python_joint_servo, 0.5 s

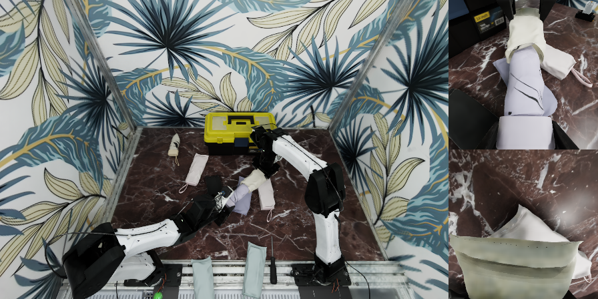R joints 26 122 109 -77 1 75, 374 -124 95, 0 -1 -100, -76 -65 1, 52. L joints -51 72 24 17 -4 -1, 234 37 101, 59 -62 -52, -73 -68 -1, 52. Camera -110 61 881, 62 -1 -78, 0 -100 1
right.servo_j([0.453, 2.136, 1.910, -1.341, 0.014, 1.312])
right.gripper.move(0.052)
left.servo_j([-0.884, 1.250, 0.425, 0.296, -0.078, -0.022])
left.gripper.move(0.052)

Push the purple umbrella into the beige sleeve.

right.servo_j([0.486, 2.135, 1.905, -1.337, 0.014, 1.310])
right.gripper.move(0.013)
left.servo_j([-0.884, 1.250, 0.426, 0.296, -0.079, -0.022])
left.gripper.move(0.010)
